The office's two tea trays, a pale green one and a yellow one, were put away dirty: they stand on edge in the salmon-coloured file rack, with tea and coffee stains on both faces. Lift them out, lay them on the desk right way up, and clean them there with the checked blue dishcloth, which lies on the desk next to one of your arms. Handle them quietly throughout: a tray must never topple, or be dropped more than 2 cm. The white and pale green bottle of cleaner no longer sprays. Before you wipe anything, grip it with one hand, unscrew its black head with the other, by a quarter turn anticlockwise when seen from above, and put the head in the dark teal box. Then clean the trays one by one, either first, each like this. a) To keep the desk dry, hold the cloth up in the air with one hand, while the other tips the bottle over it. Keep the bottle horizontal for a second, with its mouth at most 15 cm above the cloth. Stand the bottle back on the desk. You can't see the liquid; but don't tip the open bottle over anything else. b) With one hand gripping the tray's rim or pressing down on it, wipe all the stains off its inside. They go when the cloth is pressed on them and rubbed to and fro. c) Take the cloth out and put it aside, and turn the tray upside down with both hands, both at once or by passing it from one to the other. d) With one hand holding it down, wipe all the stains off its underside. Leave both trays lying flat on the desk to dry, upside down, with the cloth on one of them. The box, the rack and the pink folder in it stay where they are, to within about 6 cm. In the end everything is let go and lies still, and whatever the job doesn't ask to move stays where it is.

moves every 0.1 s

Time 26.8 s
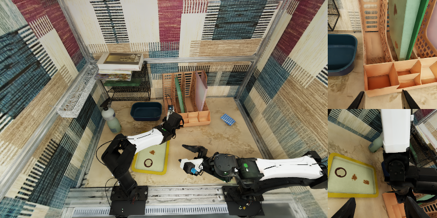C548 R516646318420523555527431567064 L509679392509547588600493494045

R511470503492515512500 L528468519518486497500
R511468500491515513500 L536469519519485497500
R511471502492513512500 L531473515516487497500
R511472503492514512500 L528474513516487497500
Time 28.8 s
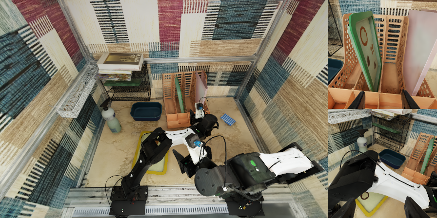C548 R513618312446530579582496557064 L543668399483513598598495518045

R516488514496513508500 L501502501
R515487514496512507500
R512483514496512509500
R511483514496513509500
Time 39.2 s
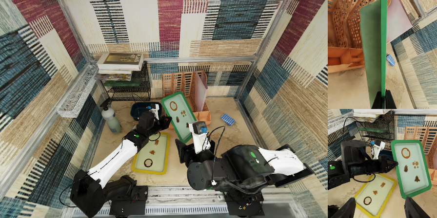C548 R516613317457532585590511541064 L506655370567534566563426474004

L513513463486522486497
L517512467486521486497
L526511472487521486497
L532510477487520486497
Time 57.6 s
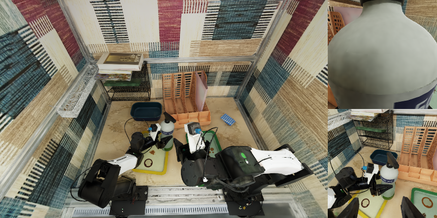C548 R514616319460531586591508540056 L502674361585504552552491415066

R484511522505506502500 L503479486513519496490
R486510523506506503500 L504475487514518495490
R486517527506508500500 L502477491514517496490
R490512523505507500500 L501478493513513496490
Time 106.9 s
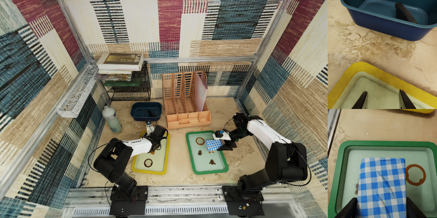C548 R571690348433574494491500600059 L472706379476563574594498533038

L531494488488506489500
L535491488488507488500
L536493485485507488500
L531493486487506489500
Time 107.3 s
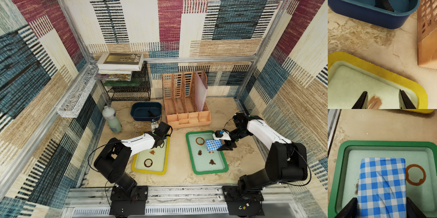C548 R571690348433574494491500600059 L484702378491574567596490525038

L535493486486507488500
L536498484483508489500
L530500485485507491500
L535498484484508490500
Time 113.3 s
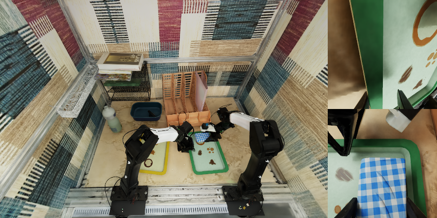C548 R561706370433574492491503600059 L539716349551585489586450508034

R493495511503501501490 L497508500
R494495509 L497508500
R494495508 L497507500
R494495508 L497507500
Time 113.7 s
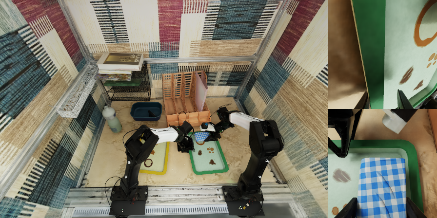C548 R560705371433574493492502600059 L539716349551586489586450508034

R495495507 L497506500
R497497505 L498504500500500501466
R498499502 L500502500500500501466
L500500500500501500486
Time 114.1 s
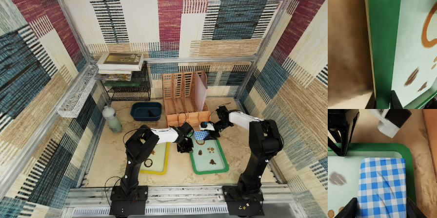C548 R559704373433574495492500600059 L539718349550586490587451507015

L500500500499500500485
L500500500499500500485
L500499500
L500498500
L500498500
L500498500
L500498500
L500498500
L500498500
L499498500
L499498499
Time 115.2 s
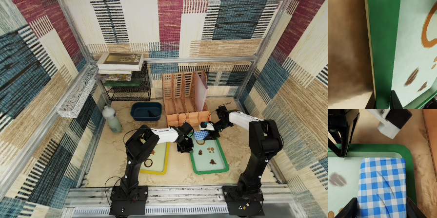C548 R559704373433574495492500600059 L539717349550586490587451508015

hold
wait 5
R500507504503499500490
R500515508506499500490
R502526502504499500490
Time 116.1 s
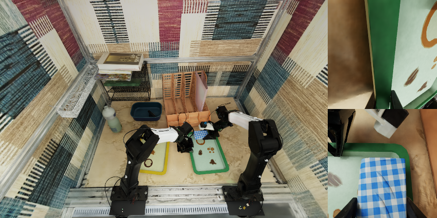C548 R559706375433574497492497600059 L539717349550586490587451508015

R503535492
R505534481499499500490
R505529478
R506519475500500500490
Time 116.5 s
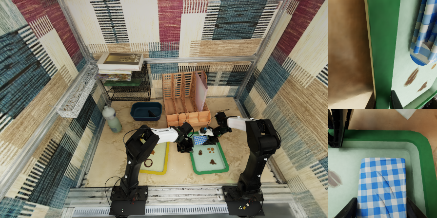C548 R559715370432573496492498600059 L539717349550586489587451508015

R507512472
R510514462498500497490
R513515455496500495490
R515515452495500494490
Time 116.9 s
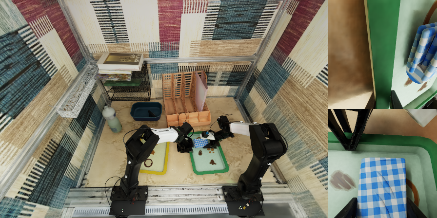C548 R559715364428570498492494599059 L539717349550586489587451507015

R517515449494500493490
R518515449493500493490
R519514449493500493490
R519513448493500493490
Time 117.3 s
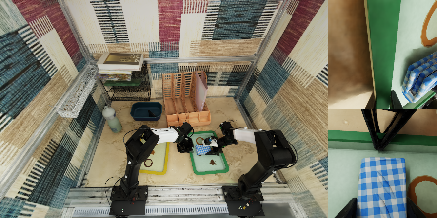C548 R561715351428570497491494599059 L539717349550586488587451507015

R520512446493500493490
R520511445492500493490
R520510445493499493490
R525513451492501486490
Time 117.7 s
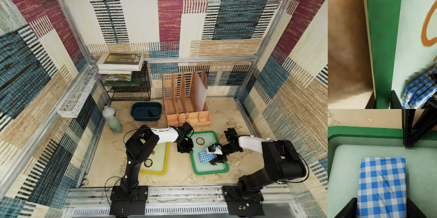C548 R564715339429571496491496599059 L539717348550586488587451508015

R529514458491502481490
R523509484494501483490
R517504506497500488490
R512502513498500492490
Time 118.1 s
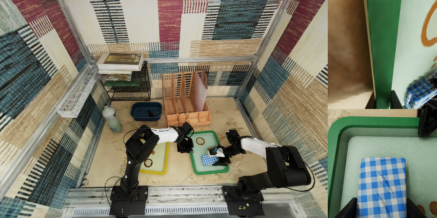C548 R568715337436576494490499600059 L539717348550586488587451508015

R511503526500500492490
R510505532500501493490
R510506539500502493490
R510507527500502494490
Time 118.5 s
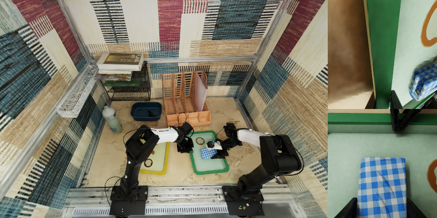C548 R568715348437578494490500600059 L539717349550586489587451508015

R510508529500501493490
R509509532499501493490
R509509535500501493490
R508510537500501493490
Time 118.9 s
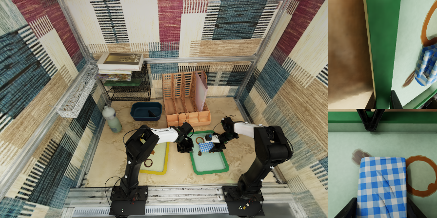C548 R567715358437578493490501600059 L539717349550586489587451508015

R508510536499501493490
R508510534500501493490
R505510531501502493490
R501509526501503494490
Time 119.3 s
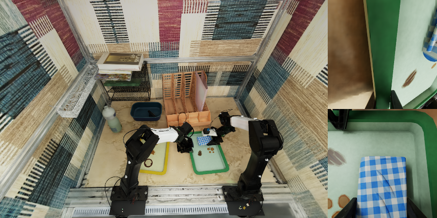C548 R566715370437578494491500600059 L539717349550586489587451508015

R501508506502502494490
R502506486503500495490
R508508466502500494490
R511509453500500493490
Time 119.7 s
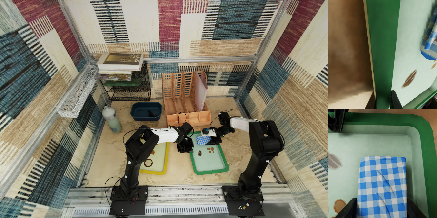C548 R565715368437578498491496600059 L539717349550586489587451508015

R515510447498500493490
R513510461498500493490
R513510461497500493490
R513510458496500493490
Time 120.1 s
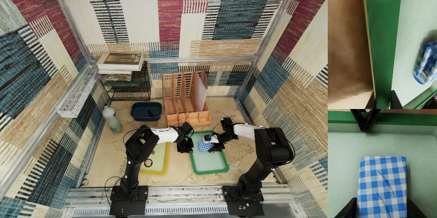C548 R566715357438578498492496600059 L539717349550586489587451508015

R514511448495500494490
R514510443494500494490
R513509442494500494490
R512509445494500494490
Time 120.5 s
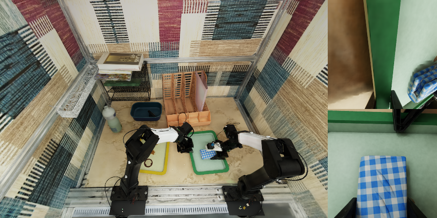C548 R567715343438578498492496600059 L539717349550586489587451508015

R508508455494502494490
R503507464495503495490
R493502485497501501490
R485497504499499507490
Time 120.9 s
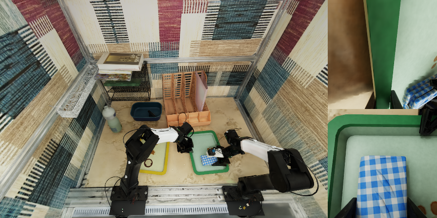C548 R567715335438579496492498600059 L539717349550586489587451508015

R485496512500499509490
R488498526501500507490
R491501536501501504490
R494502536
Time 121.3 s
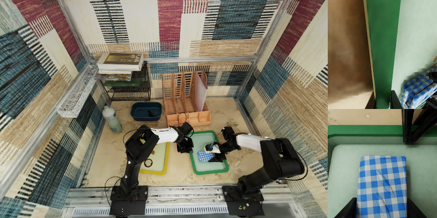C548 R562716343433574494491500600059 L539717349550586489587451508015

R496504538501501501490
R499507537500500499490
R502508539
R507509537500500497490
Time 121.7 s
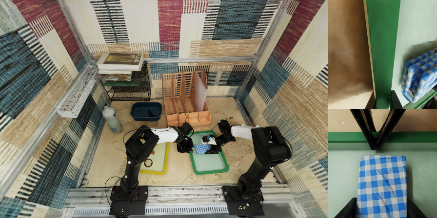C548 R559716356430571492490501600059 L539717349549586489587451508015

R510510530501500496490
R514510526501500495490
R516511522501500494490
R518511521500500494490
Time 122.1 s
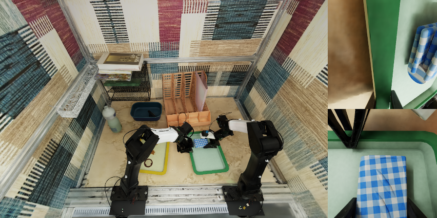C548 R560716365429570492490501600059 L539717349549586489587451508015

R519511519501500494490
R520512518501500494490
R521511513501500493490
R521511510501500493490
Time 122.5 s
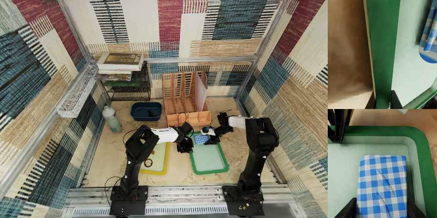C548 R562716371429570493490500600059 L539717349549586489587451508015

R520505502499501493490
R518499496497501493490
R516485488495501494490
R514471481494501495490
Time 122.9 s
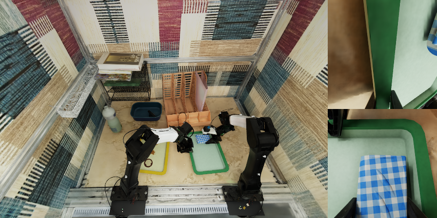C548 R565715371431571492491503600059 L539717349549586489587451508015

R523461488497505496490
R533456497501510497490
R543465506501514497490
R547477507500517497490
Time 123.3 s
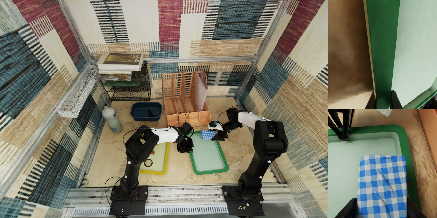C548 R574704373431572500502501600059 L539717349549586489587451508015

R545485507498517497490
R543488509498518497490
R543488514499518497490
R541489516500518497490
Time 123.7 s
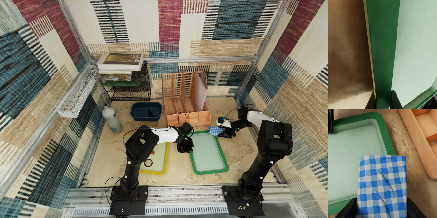C548 R585702377432572511518502598059 L539717349549586489587451508015

R540493520500518497490
R538497523500519497490
R536501525500518497490
R527504518499514497490
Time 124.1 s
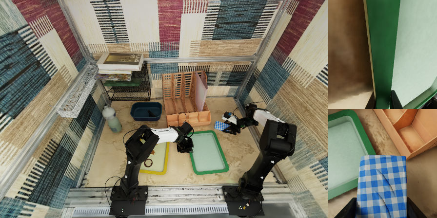C548 R596699385435572525536501593059 L539717349550586489587451508015

R524506516499512497490
R522506515499510497490
R523505517500510497490
R522505515500510497490
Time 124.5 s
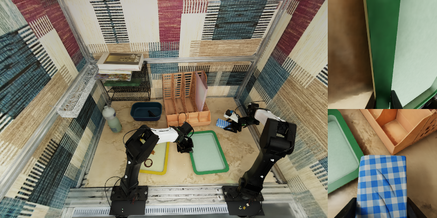C548 R601700390438572530544501590059 L539717349550586489587451508015

R519505512500509497490
R517504510499507497490
R517504510499507497490
R517504509500507497490
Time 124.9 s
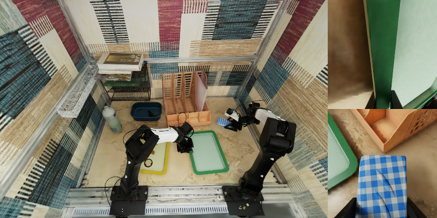C548 R603701393439572533548501587059 L539717349550586489587451508015

R517504507500507497490
R516504507500506497490
R514504505499505497490
R512504503499504497490
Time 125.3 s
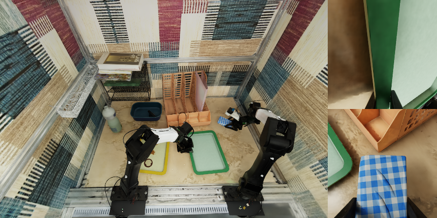C548 R604701394440572535551501586059 L539717349550586489587451508015

R511503502499503497490
R511502501500503497490
R511502501500503497490
R510503500500503497490
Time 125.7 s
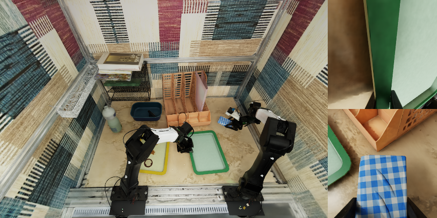C548 R605701395441573535552501585059 L539717349550586489587451508015

R509502500499502497490
R505502500
R502501499
hold
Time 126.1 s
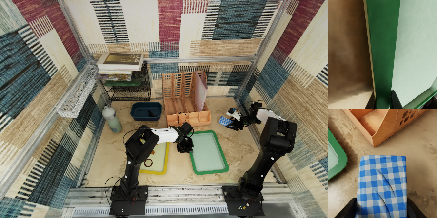C548 R607702395443574536554500584059 L539717349550586489587451508015

hold
hold
hold
R500508503502500500490 L501500501501500500517
R501517505 L501500501501500500517
